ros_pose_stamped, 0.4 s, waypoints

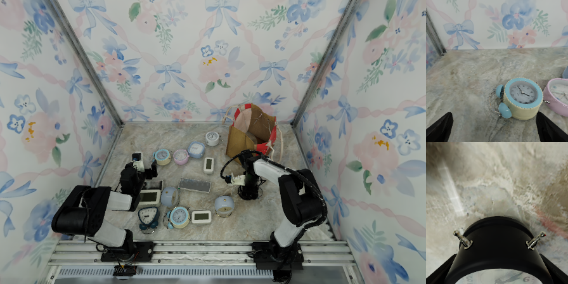R 264 -214 28, -1 0 -100, 98 -18 -1, 85. L 376 298 105, 96 3 -27, 2 -100 -4, 92. Camera -120 -42 884, 63 0 -78, 0 -100 0
right_pose: {position: {x: 0.2641, y: -0.2137, z: 0.0283}, orientation: {x: -0.768, y: -0.640, z: 0.004, w: 0.001}}
right_gripper: {position: 0.0854}
left_pose: {position: {x: 0.3755, y: 0.2982, z: 0.1048}, orientation: {x: -0.797, y: 0.006, z: -0.604, w: 0.022}}
left_gripper: {position: 0.0918}

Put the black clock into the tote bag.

right_pose: {position: {x: 0.2650, y: -0.2151, z: 0.0663}, orientation: {x: -0.768, y: -0.640, z: 0.006, w: 0.002}}
right_gripper: {position: 0.0441}
left_pose: {position: {x: 0.3756, y: 0.2982, z: 0.1048}, orientation: {x: -0.797, y: 0.006, z: -0.604, w: 0.021}}
